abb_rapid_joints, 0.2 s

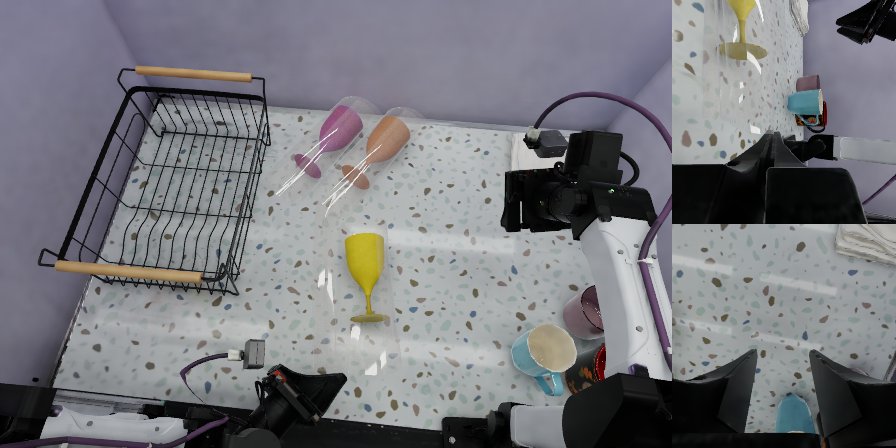R joints -9 87 80 -50 -8 -12, 358 -338 181, 54 5 -84, 10 -100 0, 56. L joints -95 70 14 33 -53 -89, 90 -12 118, 75 -62 -24, -3 -39 92, 1. Camera 5 -14 867, 44 1 -90, 1 -100 0
T_ROB_R: MoveAbsJ [-8.8,87.2,80.0,-50.5,-7.8,-11.8], vmax, fine, tool0;
T_ROB_R: g_MoveTo 55.8;
T_ROB_L: MoveAbsJ [-94.8,69.8,14.4,33.2,-53.2,-89.5], vmax, fine, tool0;
T_ROB_L: g_MoveTo 0.5;

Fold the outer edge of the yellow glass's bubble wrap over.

T_ROB_R: g_MoveTo 55.5;
T_ROB_L: MoveAbsJ [-94.6,69.9,14.4,32.9,-52.7,-89.5], vmax, fine, tool0;
T_ROB_L: g_MoveTo 0.0;
